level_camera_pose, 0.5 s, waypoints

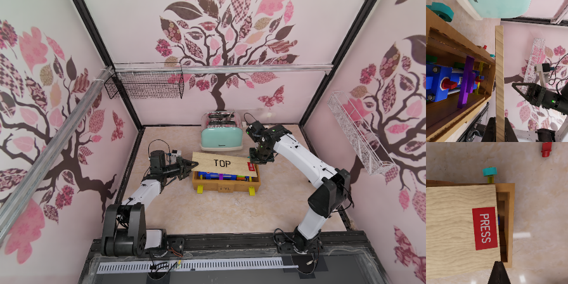R 206 694 446, 1 98 17, 100 0 -4, 0. L -91 707 441, 88 25 41, 19 -96 18, 6. Camera 888, -1 77 64, 100 1 0
R551674361501598517600500496000 L477677360588525541519404518006

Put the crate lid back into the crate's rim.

R552674361 L479675358590522538517403516000
